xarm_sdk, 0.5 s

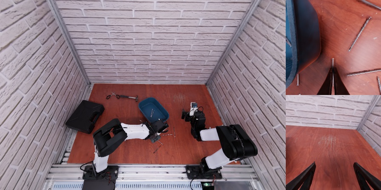R 386 -297 91, 93 -9 -36, -6 -99 10, 89. L 236 -24 17, 36 -20 -91, -85 -49 -22, 2. Camera -115 71 882, 64 -1 -77, -1 -100 1
right.set_servo_cartesian([386.0, -297.0, 91.2, 164.7, -68.1, 11.1])
right.set_gripper_position(849)
left.set_servo_cartesian([235.6, -24.3, 16.9, -166.4, -20.2, -64.9])
left.set_gripper_position(21)

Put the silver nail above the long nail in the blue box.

right.set_servo_cartesian([386.1, -297.0, 91.3, 164.7, -68.1, 11.0])
right.set_gripper_position(850)
left.set_servo_cartesian([255.3, -41.3, 138.3, -169.9, -18.9, -64.0])
left.set_gripper_position(0)
